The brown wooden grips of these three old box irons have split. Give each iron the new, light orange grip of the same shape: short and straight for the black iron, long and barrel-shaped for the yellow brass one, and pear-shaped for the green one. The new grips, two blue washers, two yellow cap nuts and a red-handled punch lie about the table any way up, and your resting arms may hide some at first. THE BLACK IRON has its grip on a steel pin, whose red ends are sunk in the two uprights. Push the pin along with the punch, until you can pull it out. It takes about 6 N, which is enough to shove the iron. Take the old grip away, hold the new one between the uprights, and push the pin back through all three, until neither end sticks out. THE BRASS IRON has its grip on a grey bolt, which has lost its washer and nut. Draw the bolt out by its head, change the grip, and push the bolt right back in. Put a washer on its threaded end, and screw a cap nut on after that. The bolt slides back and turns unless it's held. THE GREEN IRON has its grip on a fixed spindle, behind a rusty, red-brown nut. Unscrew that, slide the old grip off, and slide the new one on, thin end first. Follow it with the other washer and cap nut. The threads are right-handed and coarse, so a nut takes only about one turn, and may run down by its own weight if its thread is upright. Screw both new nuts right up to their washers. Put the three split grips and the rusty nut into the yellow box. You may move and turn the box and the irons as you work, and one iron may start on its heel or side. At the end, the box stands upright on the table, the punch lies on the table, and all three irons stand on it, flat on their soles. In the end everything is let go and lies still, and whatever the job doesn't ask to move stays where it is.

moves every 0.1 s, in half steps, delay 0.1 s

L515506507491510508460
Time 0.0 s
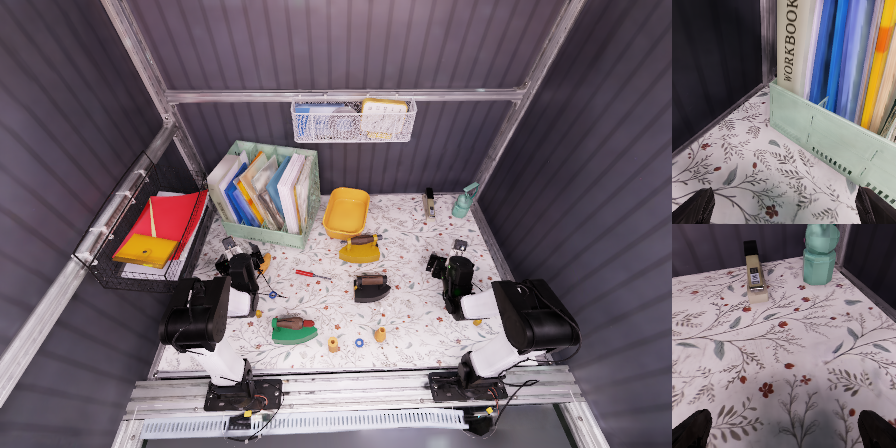C551 R598700369523541588597501474087 L416691375455525586588494548087

L528512513485522514460
L553520518472542529475
L572524524461560540495
L587526518453578552500
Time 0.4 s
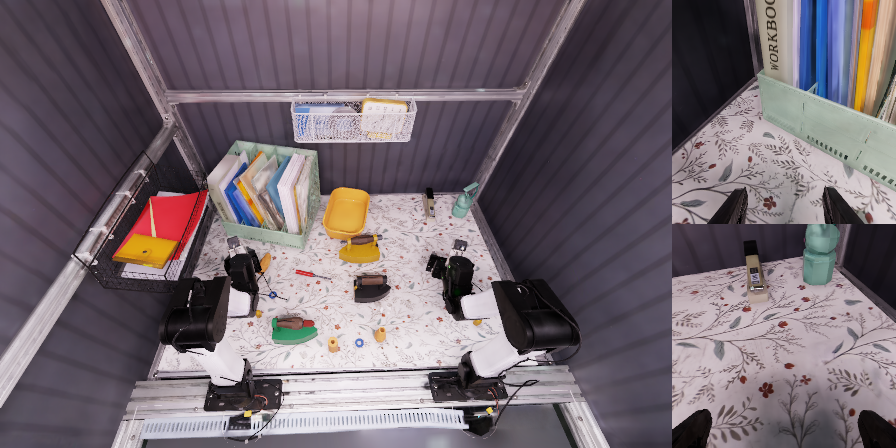C551 R598700369523541588597501474087 L419694376462531587592504539045

L594522508448592560500
L595518485448604561500
L598522467445610558500
L599526451447616551500
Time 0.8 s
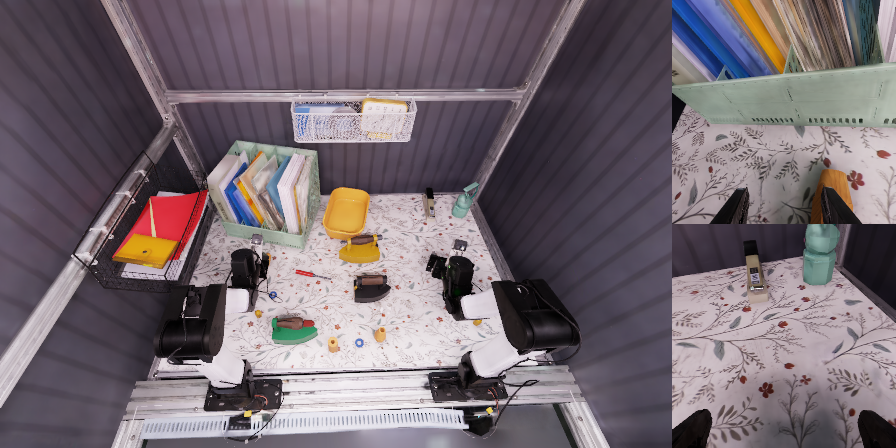C551 R598700369523541588597501474087 L433699377490547588594533493044

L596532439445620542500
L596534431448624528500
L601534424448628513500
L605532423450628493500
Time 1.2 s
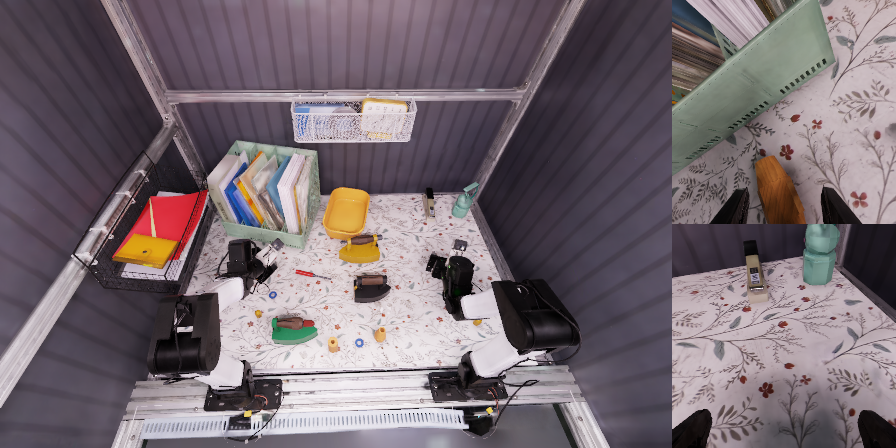C551 R598700369523541588597501474087 L447701371523568569566541437044

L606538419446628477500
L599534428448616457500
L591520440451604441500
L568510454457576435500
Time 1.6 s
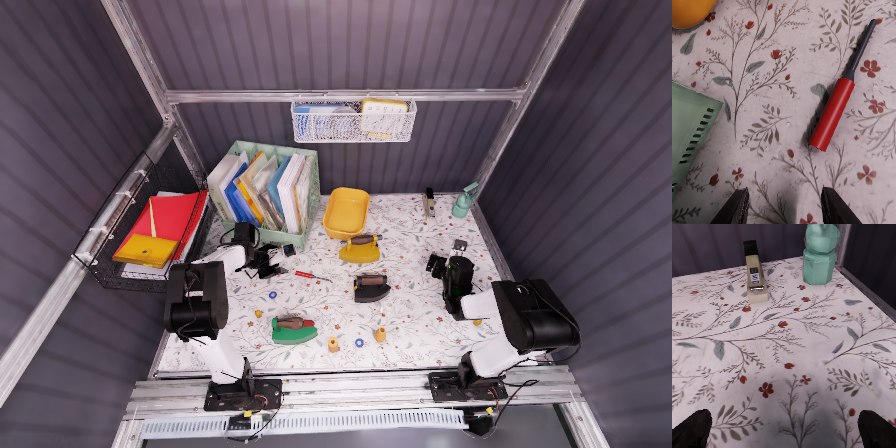C551 R598700369523541588597501474087 L460707367558577526519518404044

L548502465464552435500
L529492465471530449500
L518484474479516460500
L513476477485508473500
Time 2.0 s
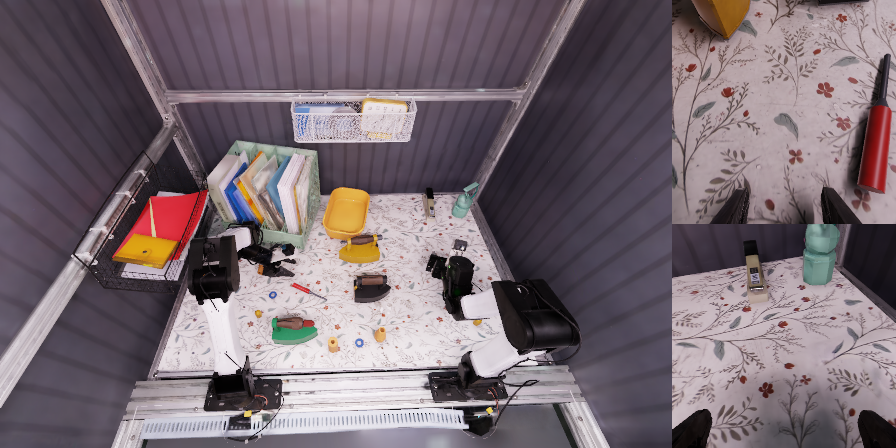C551 R598700369523541588597501474087 L464712366577564497495502400044

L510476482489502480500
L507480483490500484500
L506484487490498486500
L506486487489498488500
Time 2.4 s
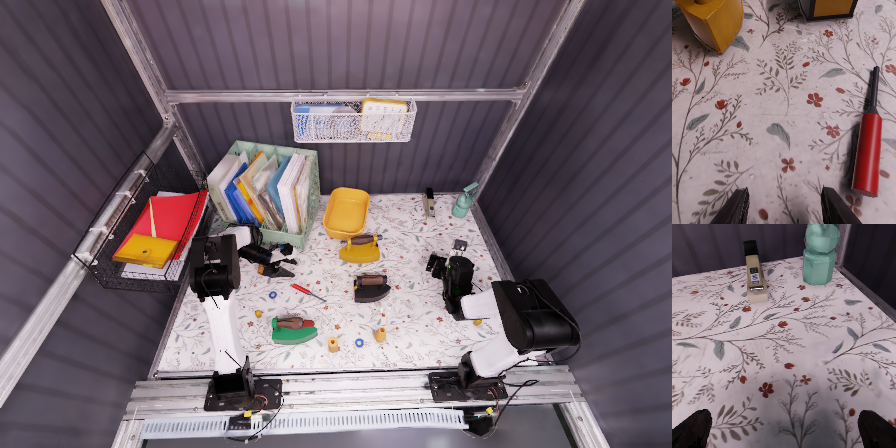C551 R598700369523541588597501474087 L465710365580559494492501400044

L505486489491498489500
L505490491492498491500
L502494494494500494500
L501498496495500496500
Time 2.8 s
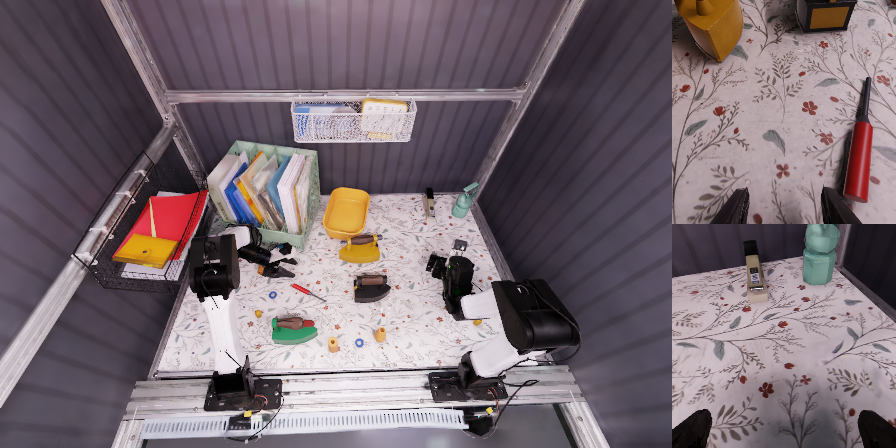C551 R598700369523541588597501474087 L465709364582556493493498400044

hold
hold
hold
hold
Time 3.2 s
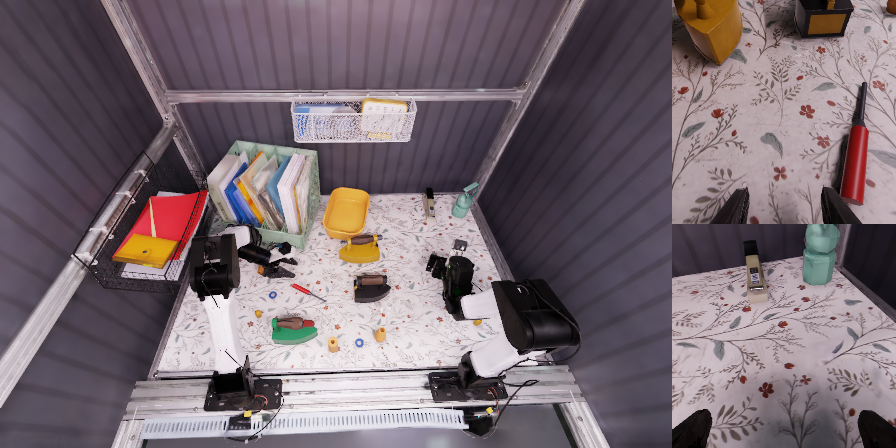C551 R598700369523541588597501474087 L466708364583555492493497400044

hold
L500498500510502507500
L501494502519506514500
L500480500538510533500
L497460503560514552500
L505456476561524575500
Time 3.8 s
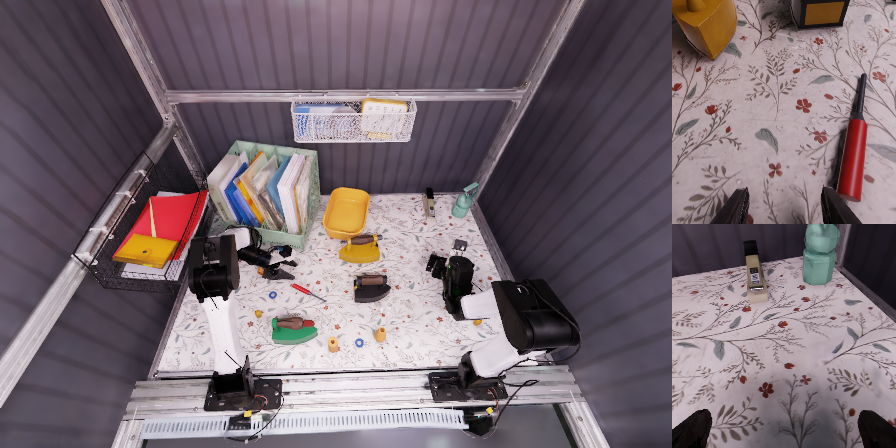C551 R598700369523541588597501474087 L465709361580560494491502400044

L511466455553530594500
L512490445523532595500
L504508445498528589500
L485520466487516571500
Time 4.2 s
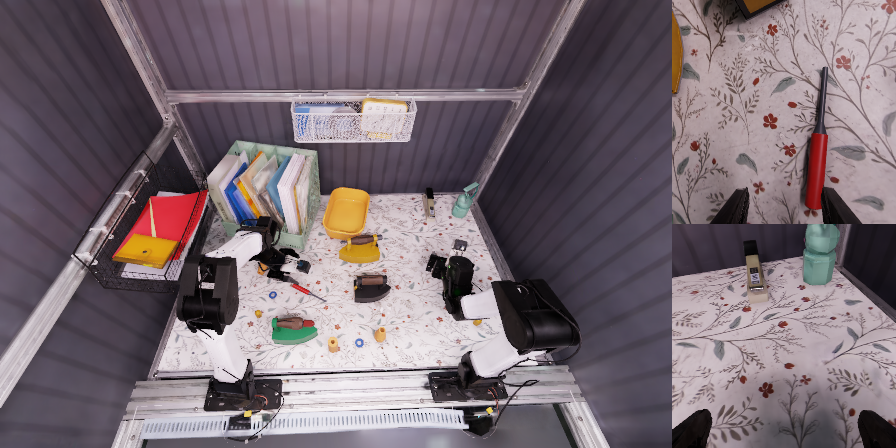C551 R598700369523541588597501474087 L473703351552585496465517408044

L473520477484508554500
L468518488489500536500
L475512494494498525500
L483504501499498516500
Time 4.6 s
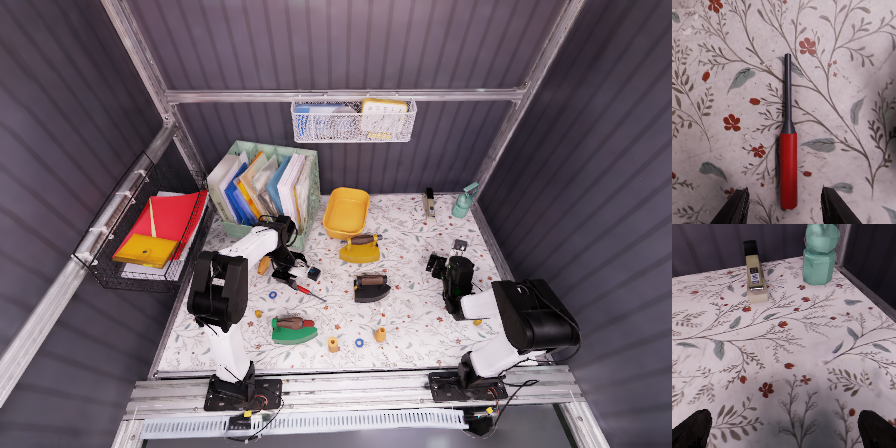C551 R598700369523541588597501474087 L472705347531594486457501410044

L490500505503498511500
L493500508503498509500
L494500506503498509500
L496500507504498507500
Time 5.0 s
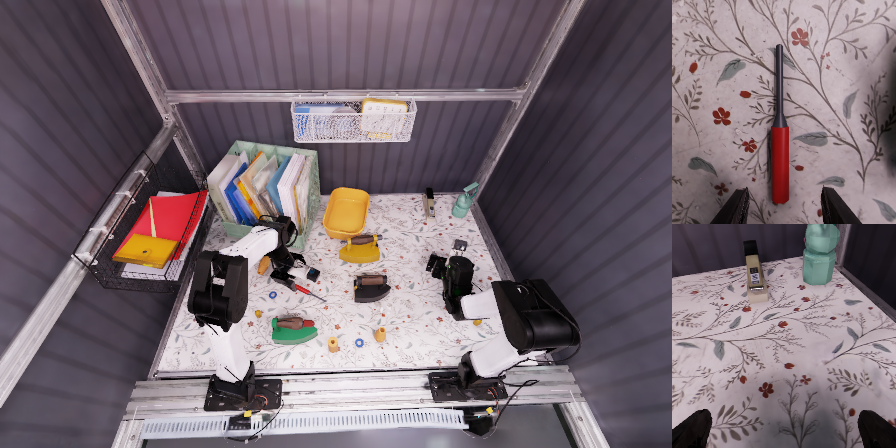C551 R598700369523541588597501474087 L471706347528595485457498410044

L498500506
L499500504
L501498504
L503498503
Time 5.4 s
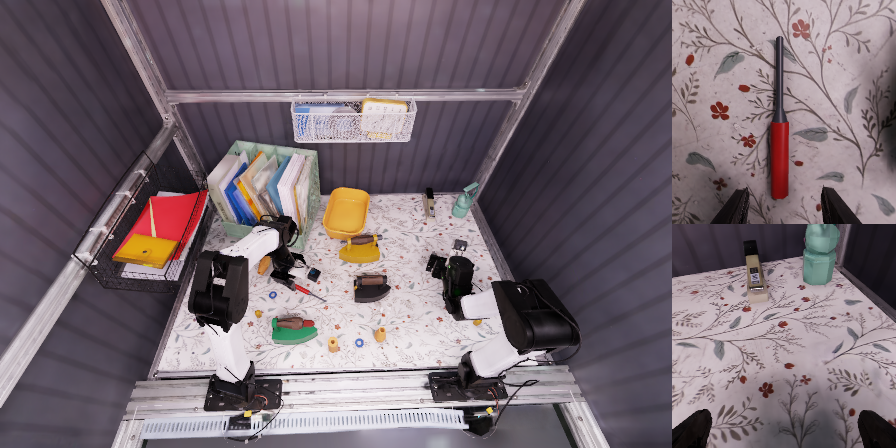C551 R598700369523541588597501474087 L470706347525596486458497409044

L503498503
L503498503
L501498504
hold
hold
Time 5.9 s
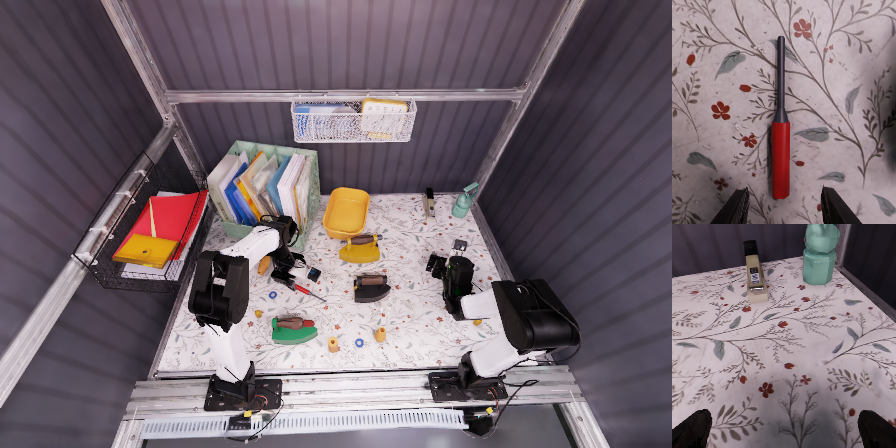C551 R598700369523541588597501474087 L470706347525596486458498409044

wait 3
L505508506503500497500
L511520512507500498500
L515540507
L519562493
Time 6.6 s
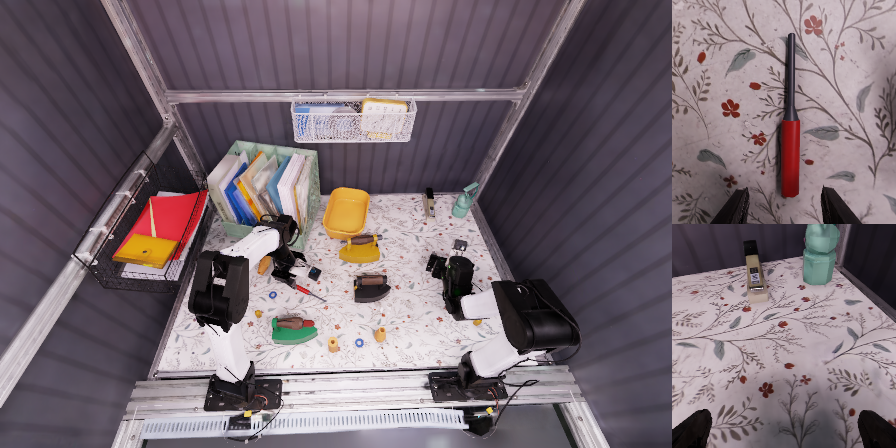C551 R598700369523541588597501474087 L471707349526596490458501409044

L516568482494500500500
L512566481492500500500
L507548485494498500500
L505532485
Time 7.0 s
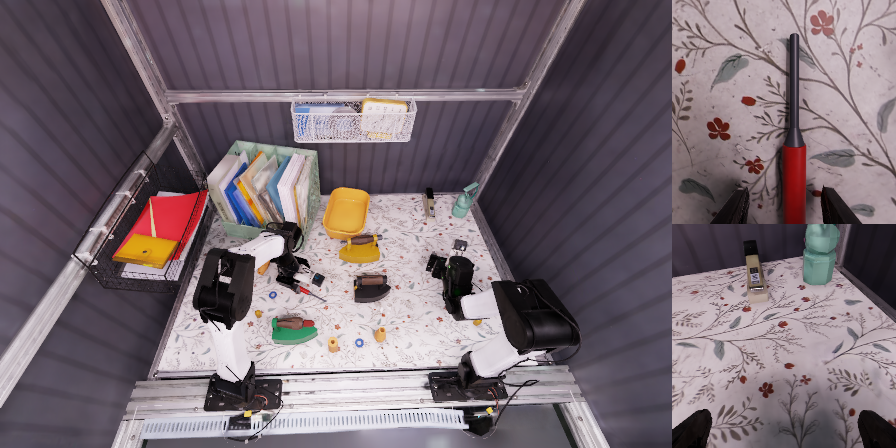C551 R598700369523541588597501474087 L473714348525596489457501410044

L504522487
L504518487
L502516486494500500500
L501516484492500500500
